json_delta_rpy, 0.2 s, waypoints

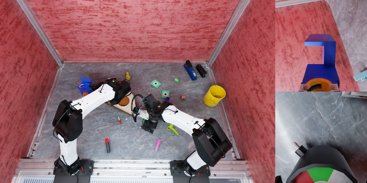R 237 -93 58, 10 24 -97, 93 -37 0, 89. L 373 217 208, 51 80 -32, -30 -18 -94, 36. Camera -83 -38 924, 52 1 -85, 1 -100 -1

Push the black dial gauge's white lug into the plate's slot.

{"right": {"position": {"x": -1.4, "y": -0.1, "z": -0.7}, "rotation": {"roll": -0.1, "pitch": 0.3, "yaw": 0.0}, "grip": 0.93}, "left": {"position": {"x": 0.0, "y": -0.1, "z": 0.0}, "rotation": {"roll": 0.0, "pitch": 0.0, "yaw": -0.1}, "grip": 0.00}}
